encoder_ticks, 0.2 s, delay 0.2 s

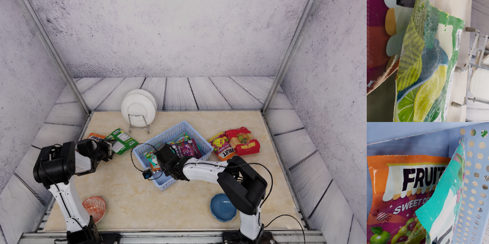R joints 52 107 65 -6 14 -77, 331 47 97, 61 36 -70, 59 39 71, 9. L joints 15 120 47 42 34 -71, 468 333 29, 82 -37 -44, 40 -19 90, 45. Camera -134 -54 893, 66 0 -75, -1 -100 -1
2641,3260,2792,1980,2209,1176,9,2220,3417,2579,2523,2440,1243,45

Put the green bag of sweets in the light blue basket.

2646,3282,2786,2002,2204,1188,0,2204,3435,2604,2494,2414,1228,46
